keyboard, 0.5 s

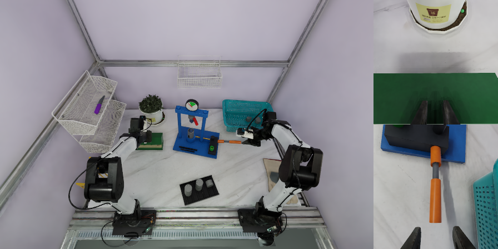R 341 754 500, -44 85 29, 15 -25 96, 39. L -244 761 535, -1 77 64, 100 1 0, 17. Camera 869, 0 77 63, 100 0 0

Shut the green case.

L> f9 s16 k5 x1
